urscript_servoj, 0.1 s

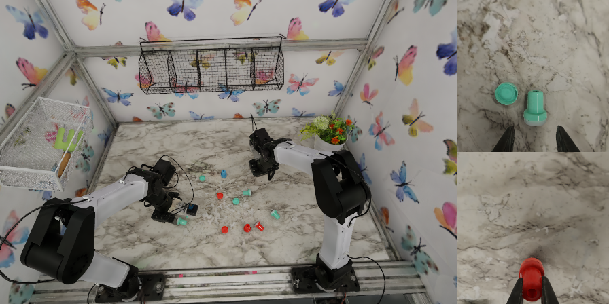R joints 24 113 77 -38 4 6, 393 -145 47, 30 7 -95, 28 -96 2, 16. L joints -21 88 50 -52 15 84, 208 180 53, -8 -24 -97, -96 27 1, 42. Camera -101 -6 808, 62 -1 -78, -4 -100 -1
servoj([0.4165, 1.9640, 1.3471, -0.6550, 0.0705, 0.1065]) # right
rq_move(210) # right
servoj([-0.3621, 1.5372, 0.8794, -0.9004, 0.2634, 1.4612]) # left
rq_move(141) # left

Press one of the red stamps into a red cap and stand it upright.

servoj([0.4028, 1.9752, 1.3334, -0.6112, 0.0438, 0.0911]) # right
rq_move(255) # right
rq_move(143) # left
